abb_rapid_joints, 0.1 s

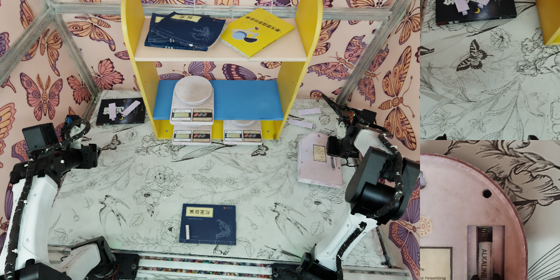R joints -22 114 80 -34 -5 -13, 428 -459 49, 39 -5 -92, -14 -99 0, 9. L joints 21 60 53 -41 14 16, 289 374 200, 69 0 -72, 1 -100 0, 60. Camera -98 -27 848, 57 4 -82, 6 -100 -1
T_ROB_R: MoveAbsJ [-22.3,113.9,80.4,-34.1,-5.3,-13.5], vmax, fine, tool0;
T_ROB_R: g_MoveTo 9.2;
T_ROB_L: MoveAbsJ [21.4,60.1,53.0,-41.3,13.9,16.0], vmax, fine, tool0;
T_ROB_L: g_MoveTo 59.8;

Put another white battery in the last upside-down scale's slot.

T_ROB_R: MoveAbsJ [-22.4,114.2,80.6,-34.5,-5.0,-13.1], vmax, fine, tool0;
T_ROB_R: g_MoveTo 24.2;
T_ROB_L: g_MoveTo 60.4;
